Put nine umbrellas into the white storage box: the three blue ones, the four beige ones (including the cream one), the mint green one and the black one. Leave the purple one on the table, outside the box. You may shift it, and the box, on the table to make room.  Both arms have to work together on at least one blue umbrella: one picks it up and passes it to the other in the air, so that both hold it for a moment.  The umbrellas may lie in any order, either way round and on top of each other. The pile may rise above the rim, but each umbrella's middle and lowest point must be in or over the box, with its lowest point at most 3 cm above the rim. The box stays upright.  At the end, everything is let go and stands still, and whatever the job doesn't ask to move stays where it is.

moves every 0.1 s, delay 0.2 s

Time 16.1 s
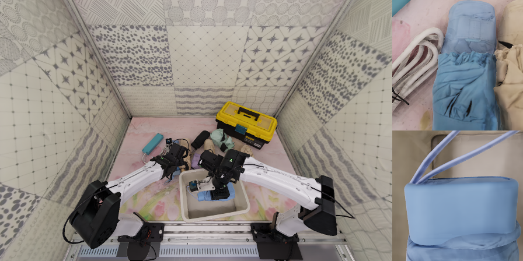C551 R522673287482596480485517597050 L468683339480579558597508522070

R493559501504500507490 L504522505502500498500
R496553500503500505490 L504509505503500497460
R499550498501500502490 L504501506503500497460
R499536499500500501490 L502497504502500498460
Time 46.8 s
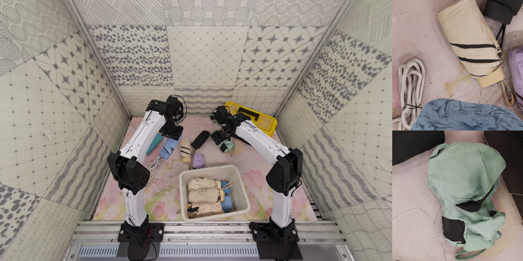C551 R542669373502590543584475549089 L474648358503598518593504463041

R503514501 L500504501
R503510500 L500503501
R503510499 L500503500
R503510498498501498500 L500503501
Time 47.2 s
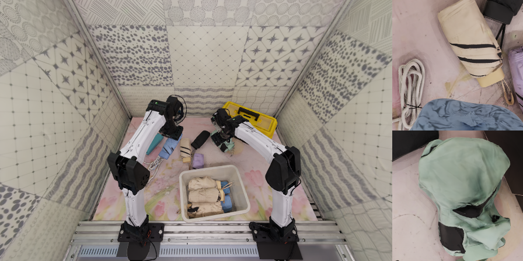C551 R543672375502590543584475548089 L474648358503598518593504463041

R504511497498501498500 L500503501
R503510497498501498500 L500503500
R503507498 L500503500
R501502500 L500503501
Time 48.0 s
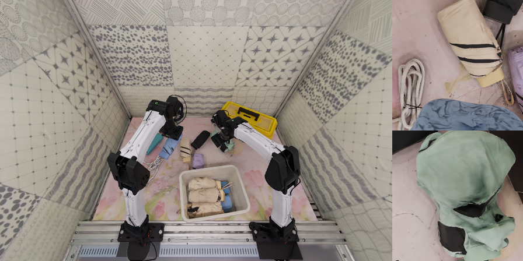C551 R543675374504591542584475548089 L474648358502598518593504463041

L500502500
hold
hold
hold
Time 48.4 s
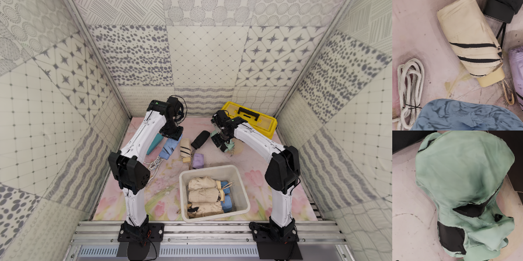C551 R544675374504591542584474547089 L474649358502599517593504463041

hold
R498508511503495502500 L508499492500505499490
R496516523506491504500 L515499483500511499490
R503538527504490503500 L530497460499519498490
R508555526502491502500 L541488441500525497490
R507560519499493501500 L548479429501529495490
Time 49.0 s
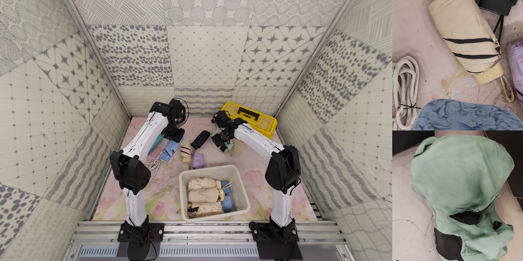C551 R545677377503590544583474549089 L476652355501599513591504458041

R503555514499495501500 L550475426501530493490
R497535512500495502500 L547480427499530494490
R495520510502496503500 L545487428497530495490
R494508507502496503460 L545490427496530496490
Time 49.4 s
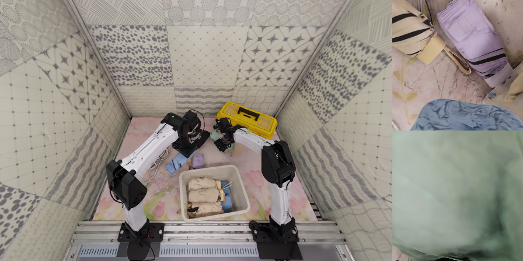C551 R550697381504592540582474552089 L493650335506599509573502432041

R494504503501497503460 L544490425495530497490
R494503499500497502460 L545488426496530496490
R493502498500497502460 L546487428496529495490
R494502496498497502460 L548495440498525493490
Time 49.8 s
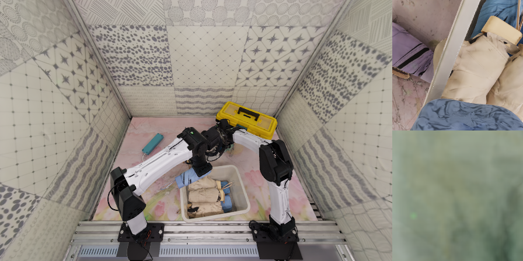C551 R550700383503591542581473552069 L511650313510599503546498411041

R496503493497497501460 L552504451499522492490
R497495487495497500490 L535535470497513498490
R497488480493496500490 L520558485496507502490
R496464473493493500490 L503565493496502504490
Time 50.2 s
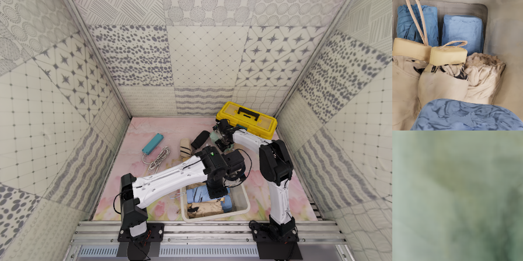C551 R550700383503591542581473552069 L526652293513599498519495402041

R493440467494489500490 L495560496497500504490
R495416462496484502490 L499538498498500500490
R495396466501481505490 L499527498498500500490
R500390472506482507490 L497525498497500503524
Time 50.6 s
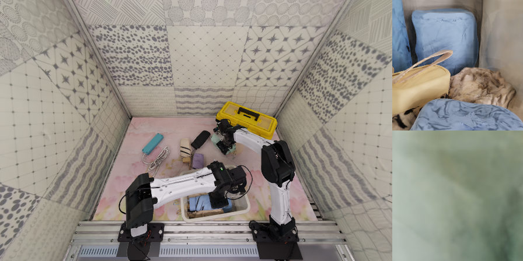C551 R552696375506595532578476557069 L527670289507600494515493401041

R504397475508483507490 L496524497497500505524
R505423480506487506490 L491520499498500507521
R504444485505490505490 L485518505500499510500
R501465491503493504490 L481506504499499511500
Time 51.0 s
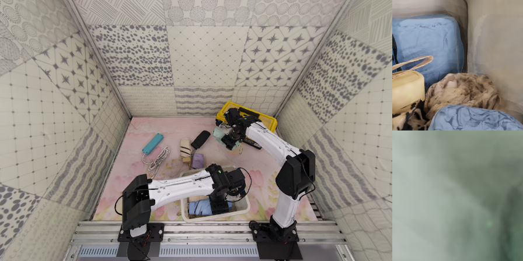C551 R553665367496593537569476568069 L528671286511599491513489401063

R497475495503495504490 L478495504498499513500
R495476497505496505490 L485470509501497508500
R494476500506496505490 L492446514504495502500
R494476501506497505490 L494438528507487495500
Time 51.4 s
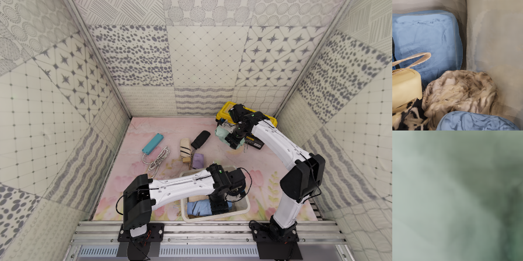C551 R555662364496594534567477571069 L526669286506599490514489402063

R494476501506497506490 L491443538508480492500
R495477501506498505490 L472466552508468496500
R496481501505498504490 L461480563508460498500
R497488503504499502490 L455488569509455499500
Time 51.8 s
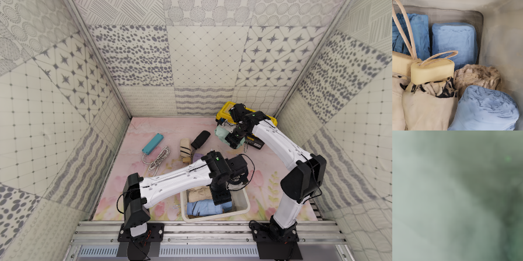C551 R554660364494593535566477571069 L527655295514599498525495403063

R498498503 L454495571509453499500
R499504502 L458496571509452498505
R499504502 L460496572510452497505
R499505502 L460494572511452497500
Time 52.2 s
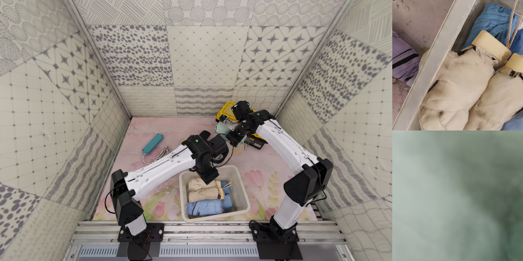C551 R553655364491591539566476571069 L511653314510599510564501424064

R500505501 L459496572511452498500
R500505501 L463497575512453497500
R500505500 L468498580513455496500
R500505499 L474506576513461496500
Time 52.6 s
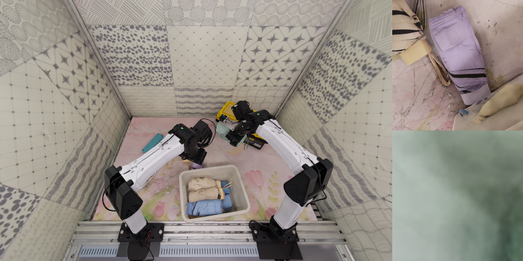C551 R553655365490591540566476571069 L498653333503598522593505463068

R501505499 L478514570512467496500
R501505499 L483527550508477498500
R501505500 L486536535505484499500
R501504500 L490533520502490501500
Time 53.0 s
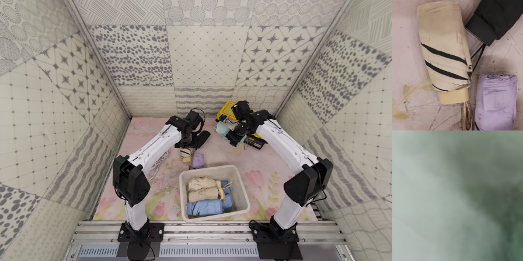C551 R553655365490591540566476571069 L489659354494595530600505503068

R500503500 L491530511500494502500
R500503500 L495517509501496501500
R500503500 L495508507502497501500
R500502500 L495502507502497501500
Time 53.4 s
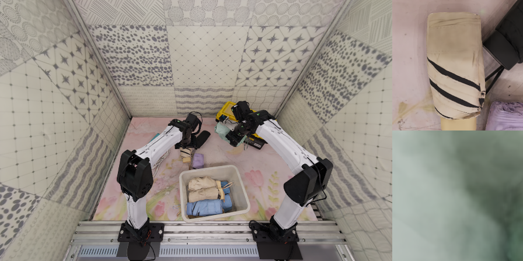C551 R553655365491591540566476571069 L487669357492595529599506509068

L494502506502497501500
L494502505502497501500
L494502505501498501500
L494501504
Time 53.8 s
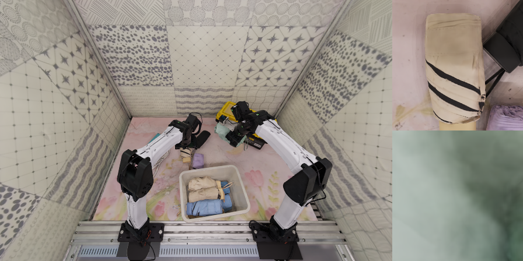C551 R553656365491592539566476571069 L487669357492595530599505510068

L496501503
L499501502
hold
hold
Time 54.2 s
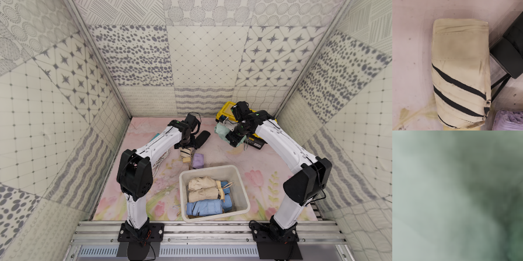C551 R553656365491592539566476571069 L486669358491595530599506511068

hold
hold
hold
hold
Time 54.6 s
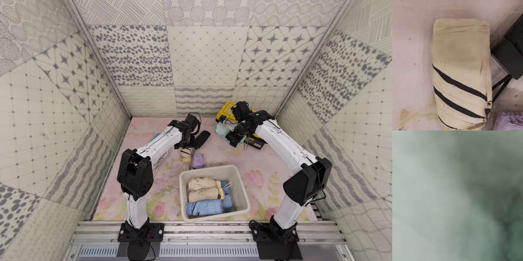C551 R553656365491592539566476571069 L486669358490595530599506511068

R493499491500494501490 L505508511504500498500
R486499482500488501490 L509518523507501496500
R477498460499479501490 L506541524505500497500
R466493441499472502490 L501561520501500499500
R458484429501468504490 L496564512499500501500
R457482426501467505490 L496557508498501501500
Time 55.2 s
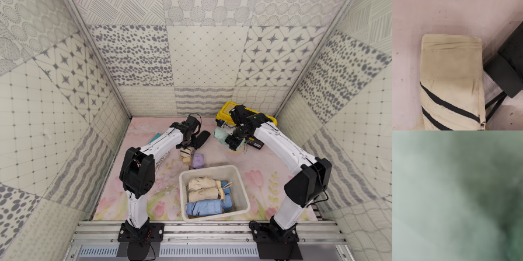C551 R549660355488594533555478581069 L487680363492594533599504513068

R459486428500467505490 L499536506
R461492429499467504490 L501522506501502499500
R460495431499468504490 L501510503501501499460
R459495433500469505490 L501506501500501499460
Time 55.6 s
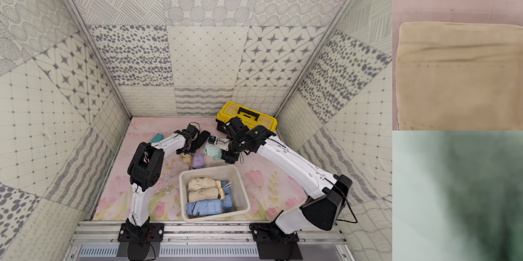C551 R536656335476593529529479593069 L486695364489595530599507513068

R461502442501472506490 L500503499499501499460
R464510452502476507490 L500502498499501499460
R474526466502483506490 L498501495498501500460
R481537476501487506490 L497501492497501501460
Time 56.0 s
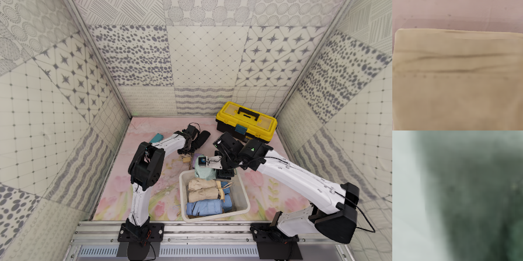C551 R523657314466592518498480598069 L486696365490595531599507513049

R491542485500492504490 L495493487494502502490
R495540491500495503490 L492485482492503503490
R495527495500497504490 L491460481492507503490
R495517496500498504490 L492435482494509502490
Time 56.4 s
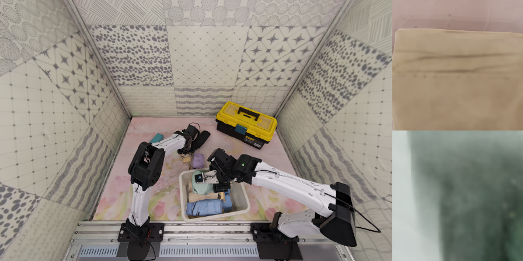C551 R522675305467594512486483598069 L485695364489595529599508512049

R499513493498498502521 L494410483497513499490
R501513491497498500521 L495390486502515496490
R506511488495498497518 L495388486505515494490
R511512486494498495500 L494396485506515495490
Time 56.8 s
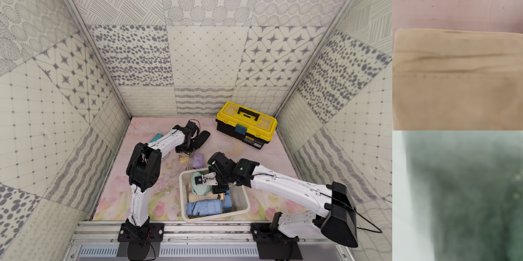C551 R519676306462591514487479597086 L484679361488596523599512502049

R514502484493499493500 L495423486504512496490
R517493481492500491500 L496445488503509497490
R518470486493504495500 L497467489501506498490
R516452492495507499500 L498476490501504498490
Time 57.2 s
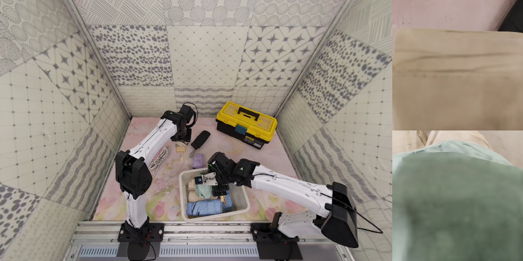C551 R520675306464592513486481597088 L483655361495595531599508492049

R528451501496516503500 L499479493502503497490
R543458507496524504500 L500479495503502496490
R566479512493534503500 L501478497504502496490
R577493515491539503500 L501478498504502496490
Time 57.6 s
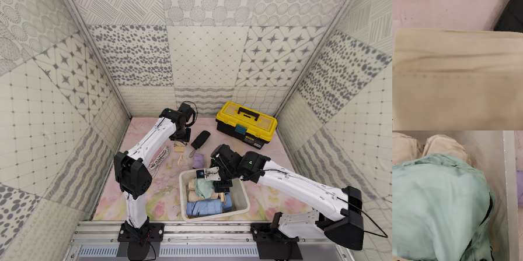C551 R524659308461590517499481598088 L482654359494596528599509490049

R582503516490542504500 L500479499504501496490
R582508515489542504500 L500482499504501497490
R577508515489542506500 L500489499503500498490
R574507516489542507500 L500498500
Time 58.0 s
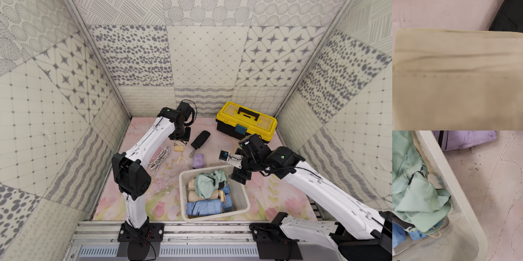C551 R549654319466589532543485589088 L482650359497595531599506489049

R574507516490542508500 L501504500
R573507515490542509500 L501506501
R565507513492537508500 L501505501
R556506513492533508500 L501505501
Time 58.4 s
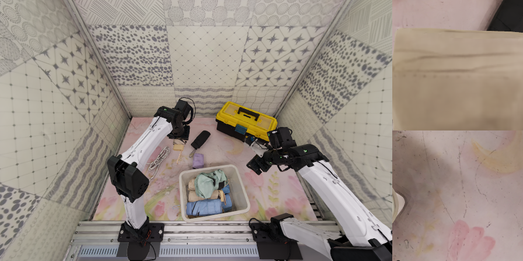C551 R577654330479589541581492558088 L482648358498595533599505489049

R537503510494523507500 L501505501
R524501506496516506500 L501505501
R509501500497508505500 L501505501
R501501497497503504500 L501505501
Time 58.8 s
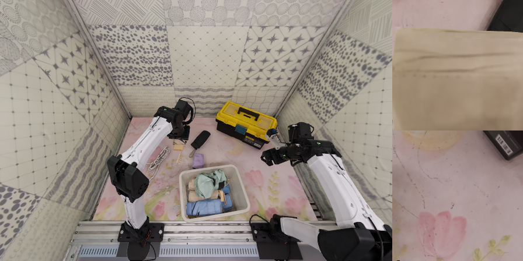C551 R594655336488590542595498530088 L482648358498595533599505489049

R497502497498501503500 L500505501
R496502496497501503500 L500505501
R496503495497501503500 L500504501
R496503495497500503500 L501503501
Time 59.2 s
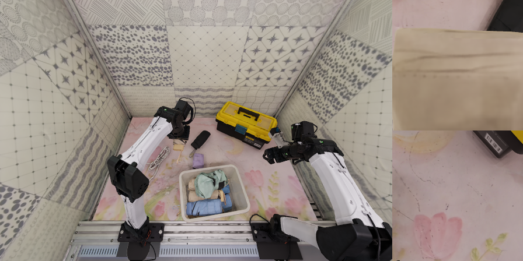C551 R596655337488590543596499528088 L482648358498595533599506489049

R497502496498500502500 L500503501
R498502497 L500502501
R499501498
hold
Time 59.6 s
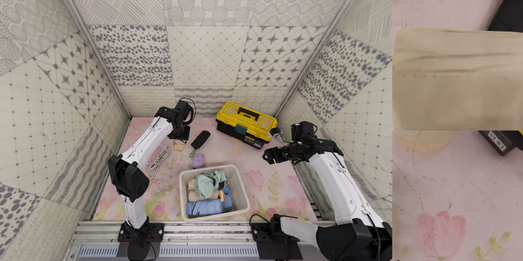C551 R595655336487590541596501527088 L482649359498595532599506489049

hold
hold
hold
L508499492500508500490
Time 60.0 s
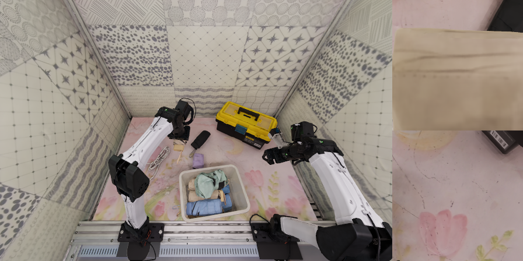C551 R595655336486590541596502527088 L482649359498595532599506489049

L517498485501515500490
L529498463501525500490
L541492444501533498490
L548482430502538496490
L550475430504539495490
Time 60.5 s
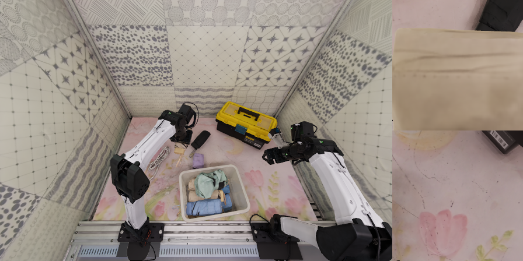C551 R595655336486590541596502527088 L486654354499596529597509476049

L549479431504539495490
L547485432502538496490
L546490431501539497490
L545490431501539496490
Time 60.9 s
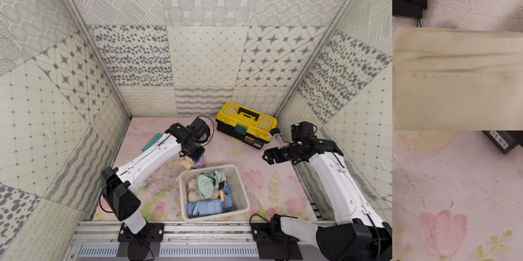C551 R595655336486590541596502527088 L502650333512596527579507440049

L547488433502538495490
L550486435503537493490
L549492444503532491490
L547500452503528490490
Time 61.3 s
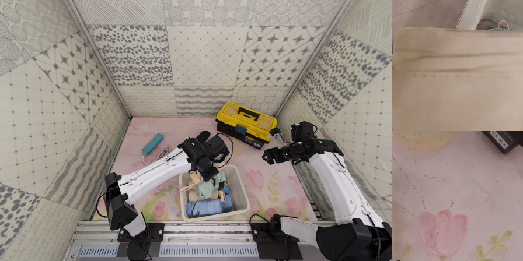C551 R595655336486590541596502527088 L518651313521596519549507413049

L535519465502520492490
L525538473501515495490
L511548481499510499490
L505546488498506499490
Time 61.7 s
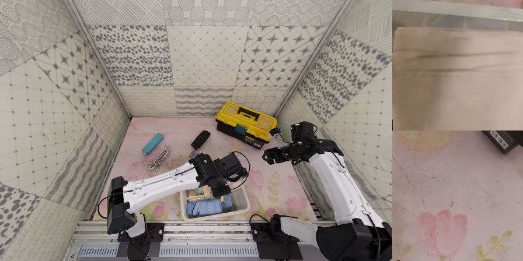C551 R595655336486590541596502527088 L531657297531594514522507403049

L504533494499503498490
L504522495499503498490
L503511496499502498516
L501509496499502499516
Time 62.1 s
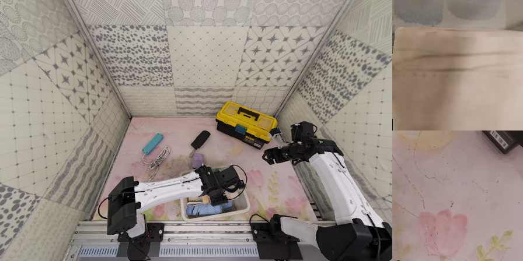C551 R595655336486590541596502527088 L531669295529595511518506402049

L496507494498501502514
L488506495498501506500
L483496493497501508500
L479486493496501510500
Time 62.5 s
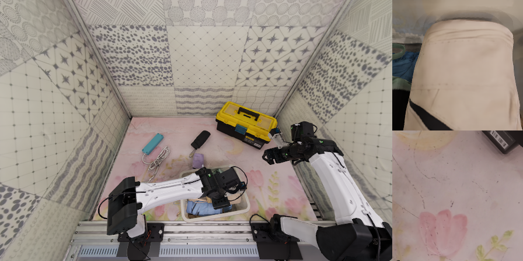C551 R595655336486590541596502527088 L533670294532594511517505402063

L486464502498500506500
L493446511500499501500
L494449531502494497500
L488462546502490497500
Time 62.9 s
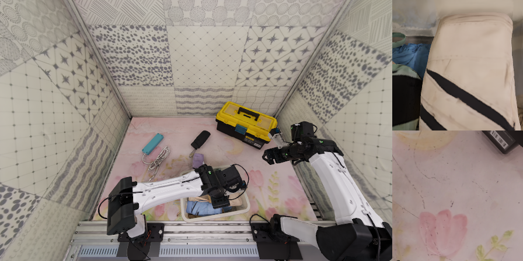C551 R595655336486590541596502527088 L532663294530595510517505402063

L475487560500485500500
L471501568499483501500
L471507571499482500506
L474506572500482499506
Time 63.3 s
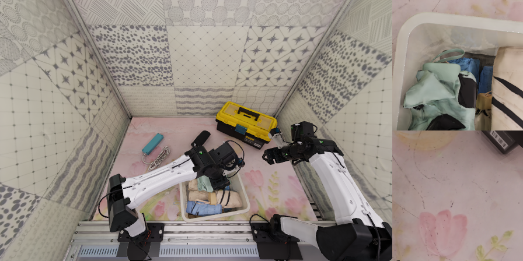C551 R595655336486590541596502527088 L529650311535592519531508405063

L478502572501482497506
L481500574502482495500
L480500575502481495500
L480502575501481495500
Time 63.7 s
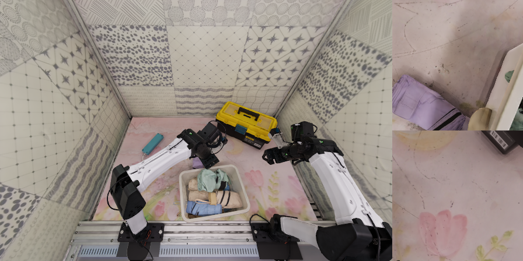C551 R595655336486590541596502527088 L517653339528592528555508417072

L481502575501480495500
L481502576502480494500
L486510569501483495506
L489519563500485496506
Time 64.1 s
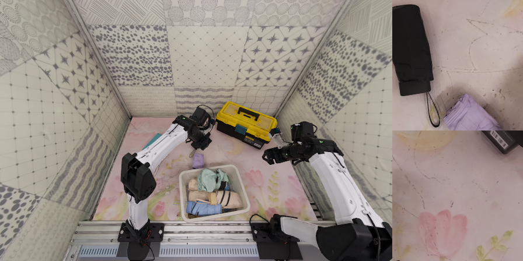C551 R595655336486590541596502527088 L509654364525590537573508432072

L496533545498490499500
L500543530495494501500
L502539514495497502500
L504528508496498501500
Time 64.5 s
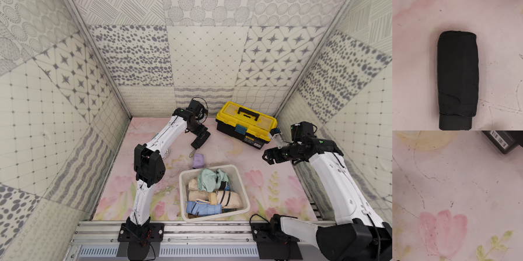C551 R595655336486590541596502527088 L505662381521589540581507442077

L503512504
L503502503
L502499503
L502499503
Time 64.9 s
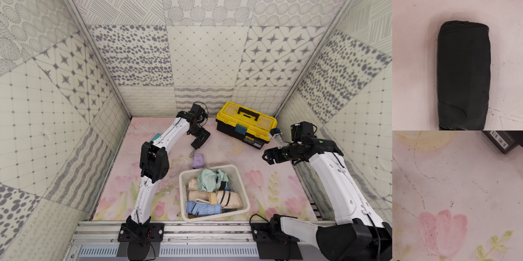C551 R595655336486590541596502527088 L505671383519591536582506443077

L502500502
L502501501
L501502500
L500503499
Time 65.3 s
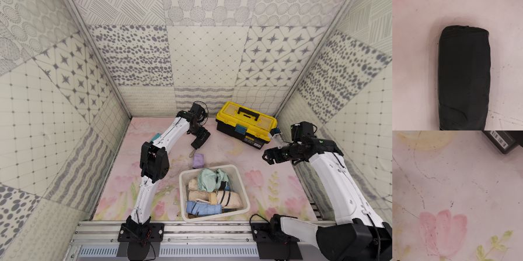C551 R595655336486590541596502527088 L506670384519591537582506443077

L500503499
hold
hold
hold
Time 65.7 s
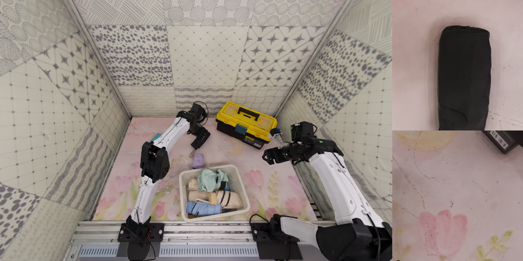C551 R595655336486590541596502527088 L506671384519591537582505444077

L506508507503501498500
L512517514506501497500
L514541513504501498500
L514562509500501500500
L512567505497501501500
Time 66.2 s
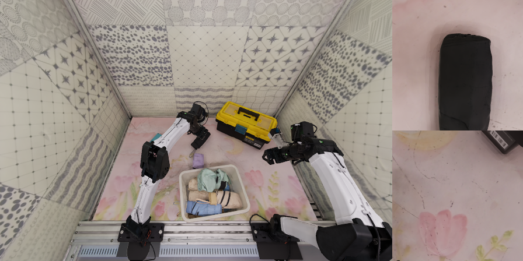C551 R595655336486590541596502527088 L507674386521589540583506444077

L510560503497501501500
L508539503
L506522503
L506512503
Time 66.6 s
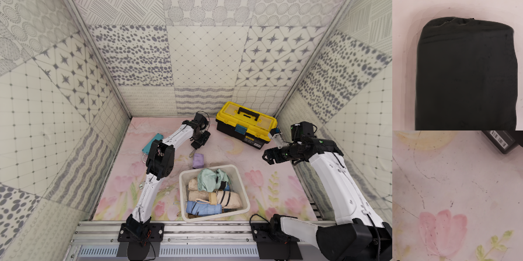C551 R595655336486590541596502527088 L509694387519592535582505443077

L504512501
L503511498499501500460
L502512495498501501460
L501508494498501501460
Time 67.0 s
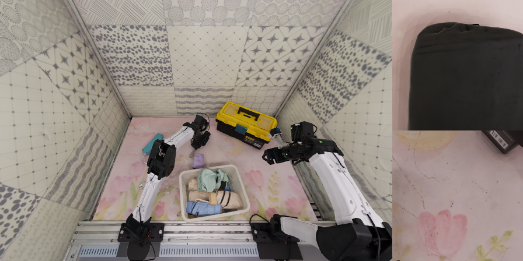C551 R595655336486590541596502527088 L510696389520590538582505443068

L500507494498501501460
L499506492497501502460
L497505490496501502460
L496498485495501503490
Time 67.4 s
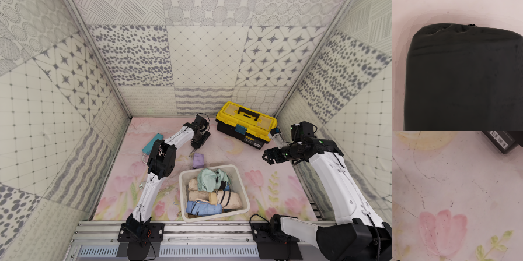C551 R595655336486590541596502527088 L510696389520590538582505443052

L495490480493501504490
L496466473494503504490
L498441468496506503490
L499418462499509502490
L502397462504512499490
